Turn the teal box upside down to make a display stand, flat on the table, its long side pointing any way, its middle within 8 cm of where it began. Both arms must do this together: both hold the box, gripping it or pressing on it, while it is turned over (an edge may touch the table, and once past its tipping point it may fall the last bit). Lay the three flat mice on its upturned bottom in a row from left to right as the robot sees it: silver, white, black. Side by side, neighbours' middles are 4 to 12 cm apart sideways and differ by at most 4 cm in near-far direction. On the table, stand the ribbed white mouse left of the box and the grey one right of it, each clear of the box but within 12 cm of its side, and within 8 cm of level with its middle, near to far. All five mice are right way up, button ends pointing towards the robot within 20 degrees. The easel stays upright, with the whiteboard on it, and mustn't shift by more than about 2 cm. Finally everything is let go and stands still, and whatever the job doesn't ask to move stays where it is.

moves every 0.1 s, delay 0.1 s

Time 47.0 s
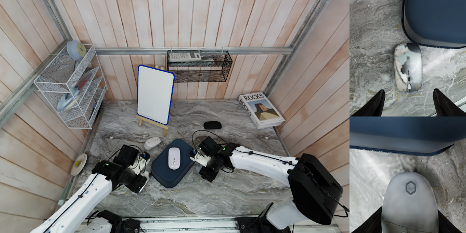C550 R538691323486598513570500572062 L456682308514597520583500444067

R517491538504562501490
R515496532505554501490
R511500524505543502490
R507502520506535502490
R503505518506525502490
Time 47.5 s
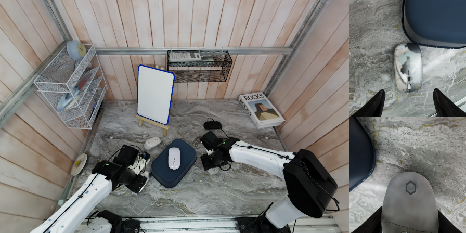C550 R544693331499598520599498514062 L456682308514597520583500444067

R501507515505517502490
R500507513505511501490
R501508510504506501490
R501506509503504500490
R501505508503503500490
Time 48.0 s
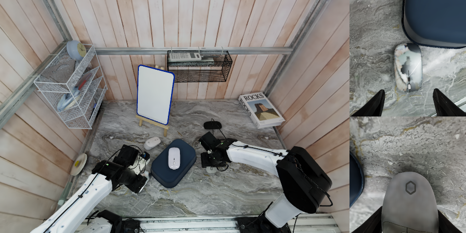C550 R544696332500597522600500504062 L456682308514597520583500444067

R501502508503502500490
R501501508503502500490
R501500507503501499490
R502499507503501499490
R502499507
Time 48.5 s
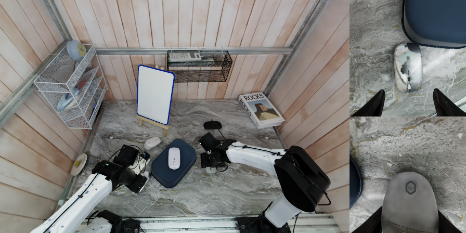C550 R544696333499597523600500503062 L456682308514597520583500444067

R502499507
R502500506
R501500504
R500499503
R500499502
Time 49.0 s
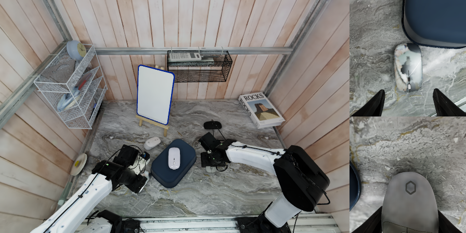C550 R544696334500597525600499502062 L456682308514597520583500444067

hold
hold
R499489499500500500522 L502509502500498500516
R499478498500500500522 L504517504500496500516
R500456499499493499515 L505527506500496500509
